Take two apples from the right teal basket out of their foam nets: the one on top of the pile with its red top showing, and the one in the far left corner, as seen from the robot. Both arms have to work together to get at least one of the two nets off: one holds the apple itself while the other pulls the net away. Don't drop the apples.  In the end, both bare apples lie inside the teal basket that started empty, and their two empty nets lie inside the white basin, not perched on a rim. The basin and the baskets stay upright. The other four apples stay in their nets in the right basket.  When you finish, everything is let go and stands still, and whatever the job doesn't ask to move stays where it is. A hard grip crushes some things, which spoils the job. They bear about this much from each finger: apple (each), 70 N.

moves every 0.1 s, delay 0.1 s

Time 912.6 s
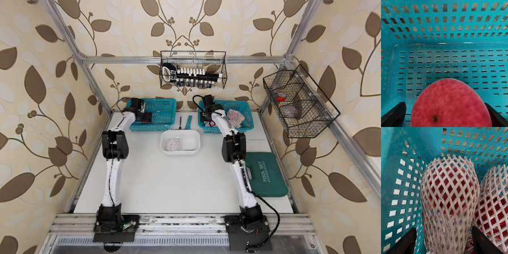C551 R530705438502584554600494507070 L418715445500582558600499502093

R502511498
R502511498498500499490
R502511498497500499490
R502511498497500499481
R502510497497500499481
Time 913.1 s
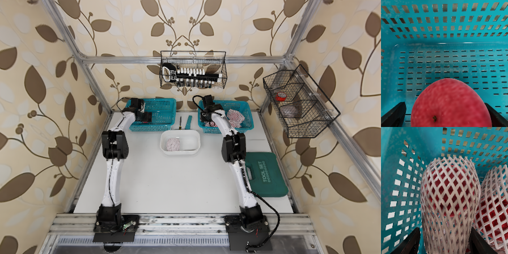C551 R530706439502584554600494507058 L418715445500582558600499502093

R501508496497500499481
R501507495497500500481
R501507495497500500490
R501507495497500500490
R501507495497500500490
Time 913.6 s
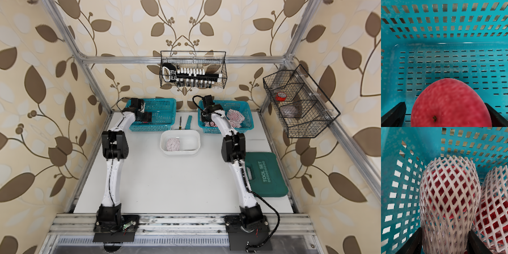C551 R530706439502584554600494507053 L418715445500582558600499502093

R501507495
R501507495
R502506496
R501506496
R501506496
R501506496
R501506496
R501506496
R502506496
R502505497
R501505497
R501505497
R501505497
R501505497
R501505497
R501505497
R501496499500500500490
R500487500502500500490
R500478501504500501490
R500470502506500501490
R500466502506500502490
R500461502507500502490
R500461502507500502490
R500461502507500502490
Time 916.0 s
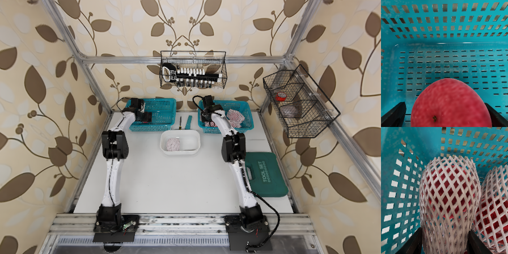C551 R530706439502584554600494507052 L418715445500582558600499502093

R500461502507500502490
R500462503507500501490
R500462503507500501490
R499462503507500502490
R499463505508500501490
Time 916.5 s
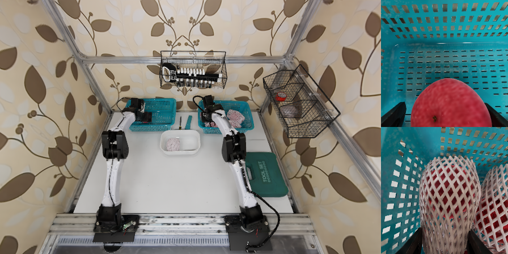C551 R530706438501585553600494507052 L418715445500582558600499502093

R499466508509501501490
R499469511510501501490
R498475512509501501490
R498483512508501501490
R497491511506500501490
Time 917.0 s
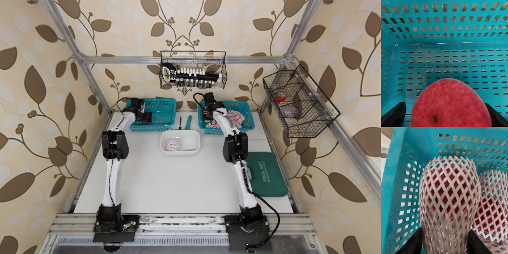C551 R531699437501584554600494507052 L418715445500582558600499502093

R497495510505500501490
R497495508504500501490
R497497506503500501490
R498500504
R499504501
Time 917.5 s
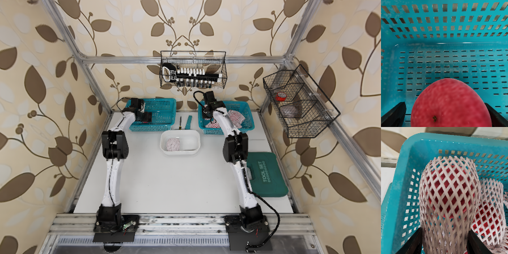C551 R530696439500581558600495506052 L418715445500582558600499502093

R499505500
R499506499
R500506499
R500508498
R500508498
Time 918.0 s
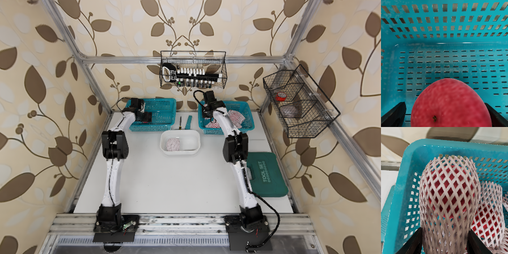C551 R530695440500580560600495506052 L418715445500582558600499502093

R500508498
R500508498
R500507498
R500496498502500499490 L500483497502500499500
R500484497506500499490 L500466494
R501478497508500498490 L500450491503500499500
R501459501514500499490 L500434491506500500500
R498446507518500500490 L500429490506500500500
R497447506518499499490 L502435485505500500500
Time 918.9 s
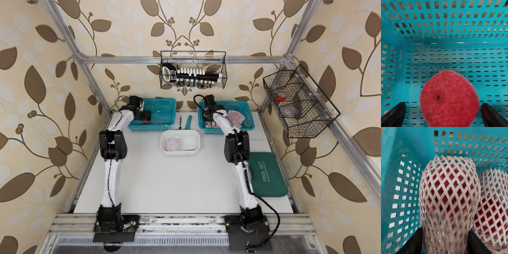C551 R532702437503582557600493505052 L418709443500582557600499502093

R496453505517499499490 L504445481
R495460502515498498490 L507452477
R496464499514498498490 L511456472
R496462498515498498490 L515459468
R497460498515498499490 L515462468
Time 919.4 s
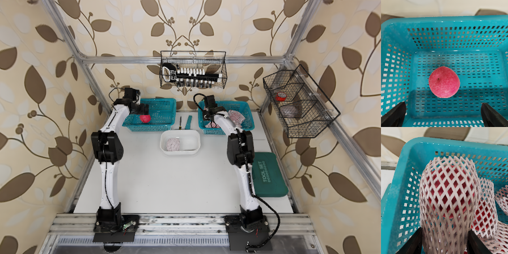C551 R532695436503575566600492504052 L419688438500579561600499501093

R496457497516497499490 L518465467
R496456497516497499490 L519468466501499499500
R496459496515497499490 L518473467
R495459495515496500490 L520473468502500499500
R495460493515495500490 L521473469503502499500
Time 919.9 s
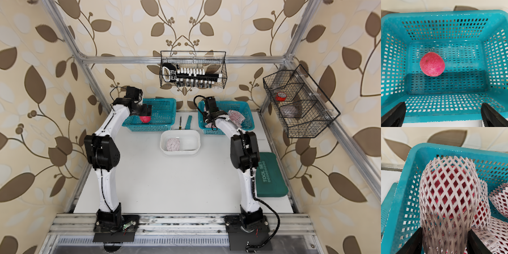C551 R532691432503569573599490506052 L429677424502580560600498499093

R495460493514495500490 L519476471503503499500
R493456491514492500490 L522475472505507497500
R490454489514489500490 L524476472507512495500
R490457490512490501490 L520480479507511495500
R486454487511485501490 L523480482508516494500
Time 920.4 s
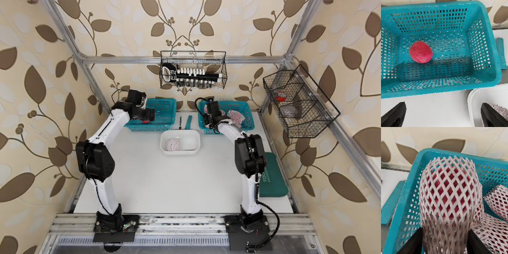C551 R533687426500564577599488510052 L437672411508580559600496492093

R483453483509480502490 L526481485510520494500
R481456476507475501490 L528485482510524493500
R480456473506472501490 L530484482511527492500
R479464472505470501490 L530482485512528491500
R481473470503469500490 L529482486513529491500
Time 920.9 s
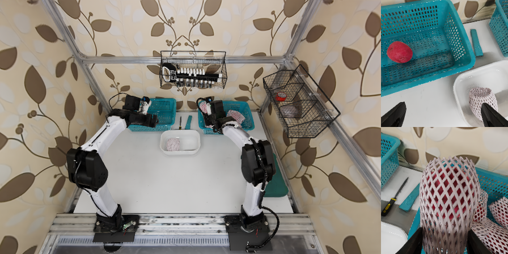C551 R528676419481559578594489532052 L445672403527576559595489470093

R481483469501468499490 L526483487513529490500
R479488467500468499490 L525483487513529490500
R477490466501467500490 L522482487513529490500
R477490465501467500490 L520482487513529490500
R478489465501467501490 L520482486513529490500
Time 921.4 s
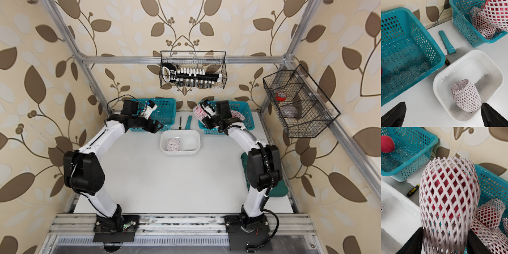C551 R524674411460561568581489558052 L454672398550568553581483444093

R478488465502466501490 L520482484513529489500
R478488464502466501490 L520484483513529489500
R478486463502466502490 L520487483512529489500
R477485463502466503490 L519489483511529489500
R477483465502466503490 L519493483510529489500
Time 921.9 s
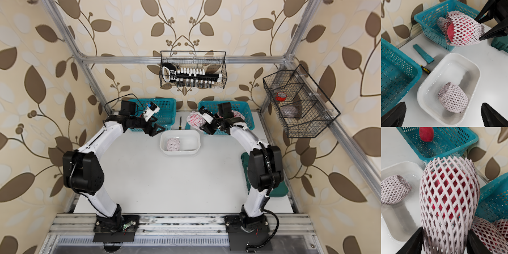C551 R518676401439564547553490584052 L461668392574555539555484418093

R478486465501466503490 L518495483509529489500
R478492464499466503490 L517493483509528489500
R483499470497474503490 L512491486507521491500
R485502469496476503490 L510491486506520491500
R486501469496477504490 L509492486505519492500
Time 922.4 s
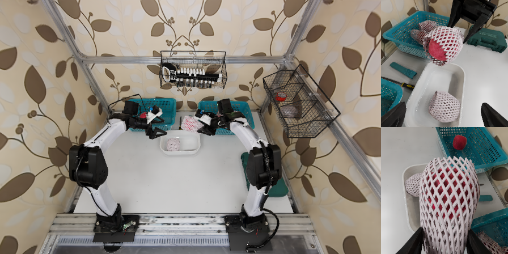C551 R513673393428564527524487596052 L467668388587545520527488405093

R485497471496478505490 L510493487504518492500
R487495475496482505490 L508496488502514493500
R487495476496483505490 L506495487502512493500
R487494476496484505490 L505493489502511493500
R486493476496484505490 L506491490502511493500
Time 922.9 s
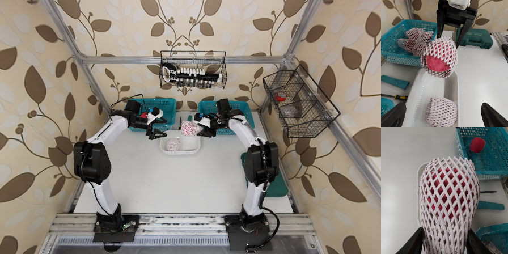C551 R512674389425565516509487599052 L469667386591541509513492401093

R486494474495485506490 L507491490502511493500
R486493474495485506490 L507492488501511493500
R487494476494487506490 L507493489500510494500
R489494480494489506490 L506494490499508495500
R490494482494492506490 L504496492499505495500
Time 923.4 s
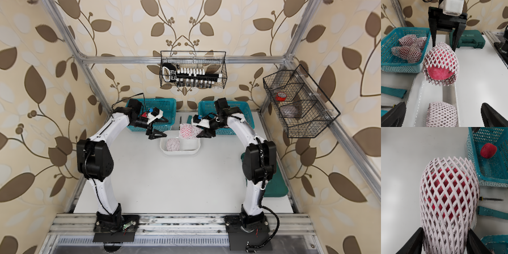C551 R510674386425565507497486599052 L471665384593538501502497400093

R491494483494493506490 L503496493498504495500
R491494484494494507490 L503497494498503495500
R491493485494494507490 L503497494497503496500
R491494487495495506490 L502498496497502497500
R493495490496497505490 L502499497498502498500
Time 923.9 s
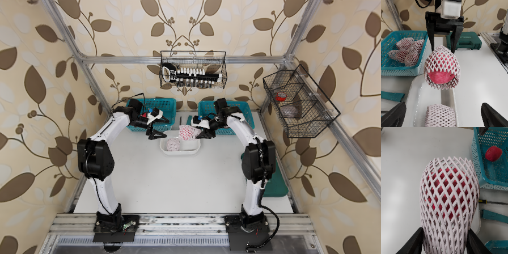C551 R509673384423564502493488599052 L471664383594535498499497400093

R496496493497498504490
R498498497 L501498500
L500498501
hold
hold
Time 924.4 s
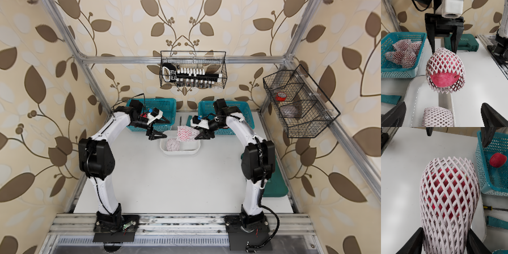C551 R507672382421561498490491599052 L472664382594534496497496400093

R502501501
R501501501
R501501501
R501501501
R502501501
hold
L507500498501498500500
L515500495
L526506494501497499500
L530503495503497500500
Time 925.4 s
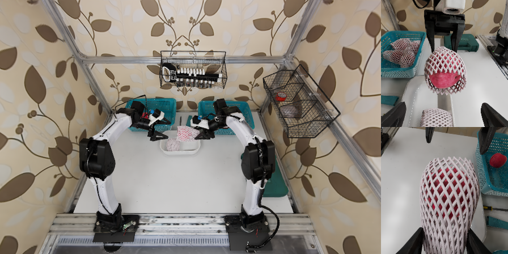C551 R507672382421561498490491599052 L475667381594533495497493400093

L523498500504496500500
L519496506505495500500
L515496507505495500500
L514497505504496500500
L514496503504497500500
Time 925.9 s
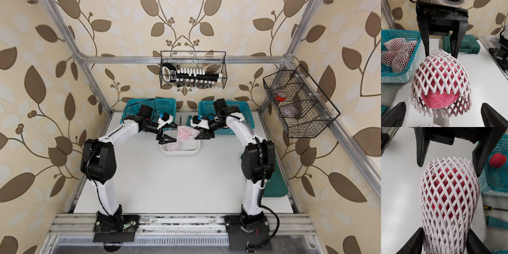C551 R507672382421561498490491599051 L484671380594533495498492400093

L509495503504497500500
L506497503504497501500
L506498502503497501500
L507499501503497501500
L508500501503497501500
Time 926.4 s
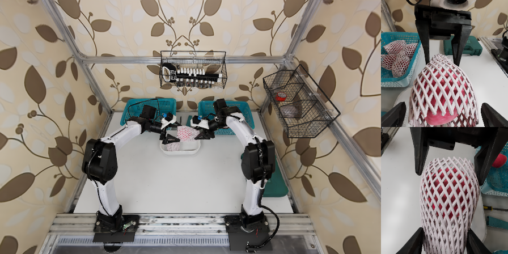C551 R507672382421561498490491599051 L488671381595532496498494400093

L508500501503497501500
L506499502503497501500
L503498502503497501500
L501498502502497501500
R500500500501500499481 L500499502502497501494
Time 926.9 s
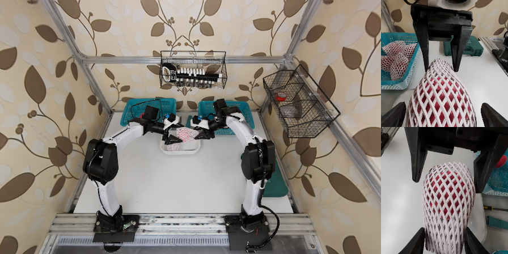C551 R507672382421561498490491599048 L491671380595532496498494400093

R500500500501500499481 L500499502502497501494
R500501500500500499481 L500499502502497501488
R501501500500501499482 L500497501502498500488
R501501499500501499485 L500494500503499500488
R501501499500500499489 L500492500503499499488
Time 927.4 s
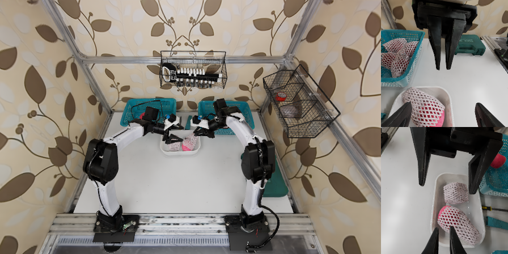C551 R507672382420561498490490599009 L491673381594534498500494400077

R501500500500500499495 L500493499502500499488
L500496499501500499488
L500500500500500500488
R501498500 L500502500499500500488
R501498499 L500502500499500500488
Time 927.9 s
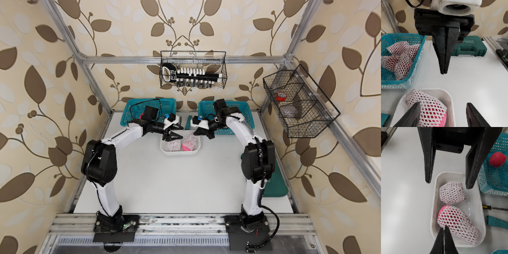C551 R507673382421561498490490599000 L491671381594533500501497400057

R500498500 L500502500499500500488
R500498500 L500502500500501500488
R500498500 L500502500500501500488
L500502500500501500488
L500502500500500500488
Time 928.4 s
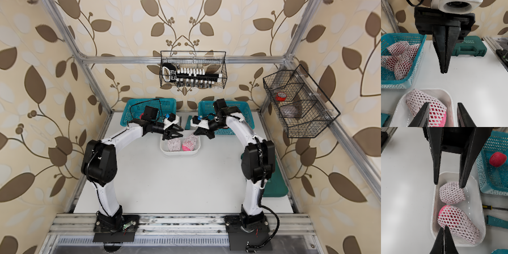C551 R507672382421561498490491599000 L491671381594533500501496400034

L500502500500500500488
L500502500500500500488
L500502500500500500489
L500502500500500500491
L500501500500500500493
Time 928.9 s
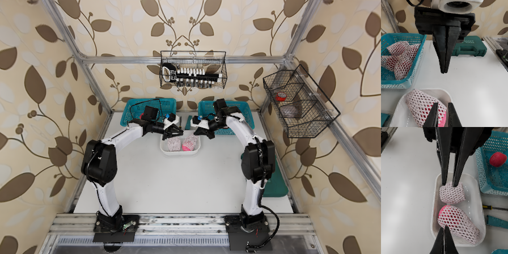C551 R507672382421561498490490599000 L491671381594533500501496400012

L500501500500500500495
hold
hold
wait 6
R500497502498506500540 L497498499495498499540
R500495503497512500540 L494497499491495497540
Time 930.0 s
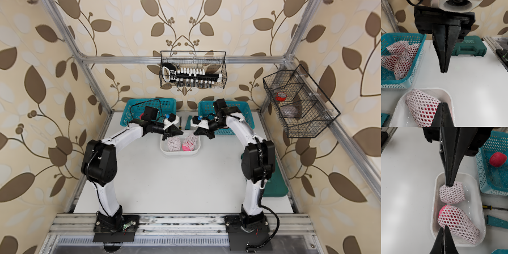C551 R507672382421561498490491599008 L491671381594533500501496400008

R501497506495519499540 L491496499485491495540
R500498509493524498529 L490492499482489492540
R498500514492526498521 L488484502481487490540
R498504516491527498507 L487480505481486489527
R499506517491528498500 L487480506480486489512
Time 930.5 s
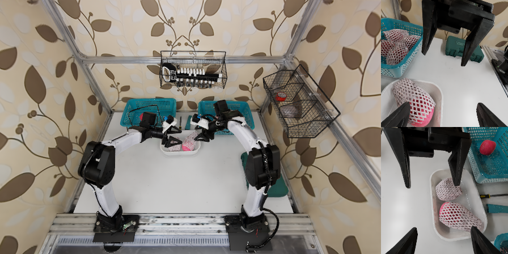C551 R508672382423563509509497600067 L489676378595530502510477403082

R500506517491529498500 L488481506480486490500
R500503517492529498500 L488482506479486490500
R500502518492529498500 L487483506480485490500
R500502518492530498500 L486483506480485490500
R501503517492530498500 L486484507480484490500
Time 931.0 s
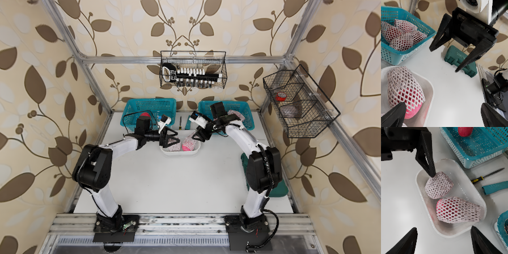C551 R508675385432569523539509592067 L485676378597522511521448417093

R502504516492530498500 L486483509480483491500
R502504516493530498500 L486484510481483491500
R502504517493530498500 L485484510481483491500
R502504518493530498500 L485485510481483491500
R502505520493530498500 L484486510480482491500
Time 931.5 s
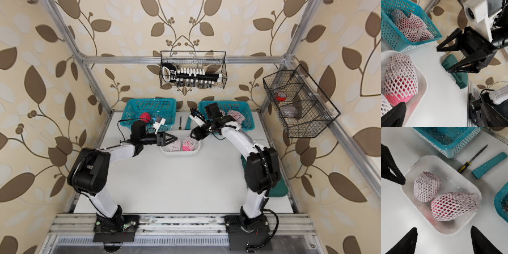C551 R508678387446577534569517570067 L481676377596518522528423443093

R501508521493530497500 L484486510480482491500
R501516519491530497500 L484486510480482491500
R502522517489531496500 L483487510480482491500
R502523516489531496500 L483488510480482492500
R502522517490531496500 L483489509480482492500
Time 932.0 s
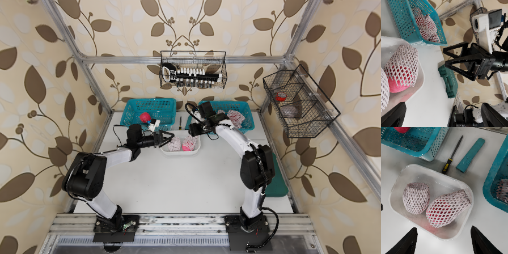C551 R507679392461582542588520543067 L477675377592518534528408472093

R502523516491530496500 L483490509480482492500
R503524516490530495500 L482493508479482492500
R503526515490530495500 L482497509478482492500
R503526514491529495500 L483500509479483493500
R504523508493523495500 L486501508483486495500
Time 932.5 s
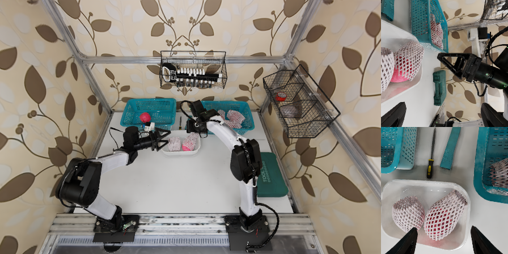C551 R505685397478588541598520510067 L473674377587520545522402501093

R504520507494520496500 L489499507489490496500
R504517507495518496500 L491497507494493498500
R503517508496517496500 L492496506497495499500
R502519507495516495500 L492496506499495499500
R502518504496512495500 L493495506499495500500
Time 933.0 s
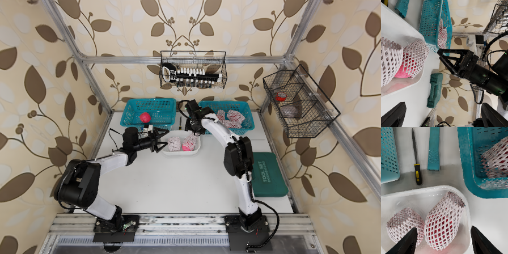C551 R505688399488592538598518488067 L471675378585523548518403514093

R502515506496515496500 L494494505500496500500
R502513507496518496500 L497495502
R502510508497515496500 L498497502
R503513503497511496500
R505515498497507495500
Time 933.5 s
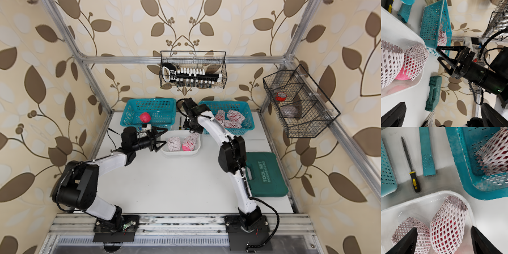C551 R504689402494593536595517473067 L470674379583523551517403516093

R504513500498505495500
R502512502499503496500
R501512503500503496500
R501511502500502497500
R501507502
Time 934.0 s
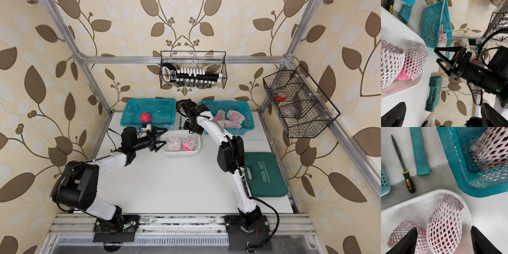C551 R505691401497594534594514469067 L470674379583523551517403516093

R501503502
R501502502
R500502501
R500502501
R500502501
